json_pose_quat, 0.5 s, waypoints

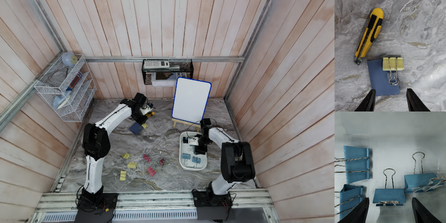R 277 -253 36, 5 24 -97, 99 -12 2, 70. L 453 104 107, 30 -7 -95, -69 -71 -16, 44. Camera -115 -60 895, 63 -1 -78, -2 -100 0
{"right": {"position": [0.277, -0.253, 0.036], "rotation": [0.074, -0.743, -0.657, -0.100], "gripper": 0.070}, "left": {"position": [0.453, 0.104, 0.107], "rotation": [0.026, -0.912, 0.380, -0.152], "gripper": 0.044}}

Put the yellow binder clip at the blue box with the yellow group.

{"right": {"position": [0.267, -0.253, 0.086], "rotation": [0.086, -0.743, -0.658, -0.090]}, "left": {"position": [0.451, 0.107, 0.097], "rotation": [0.026, -0.914, 0.382, -0.135]}}
